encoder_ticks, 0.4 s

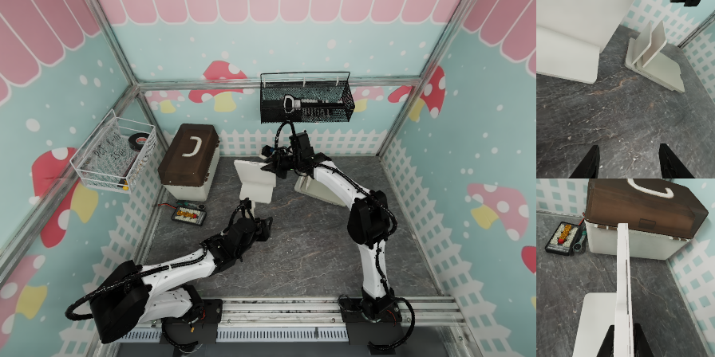R joints 27 125 113 -26 -38 -42, 471 58 223, 26 84 -48, 95 -15 26, 12. L joints -50 69 30 13 -16 -39, 272 59 145, 76 -47 -44, -25 -85 47, 49. Camera -125 45 883, 63 0 -78, 0 -100 0
2352,3466,3336,1757,1613,1565,12,1481,2831,2384,2193,1871,1604,49

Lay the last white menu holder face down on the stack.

2292,3342,3134,1918,1572,1734,0,1481,2831,2384,2193,1871,1604,50
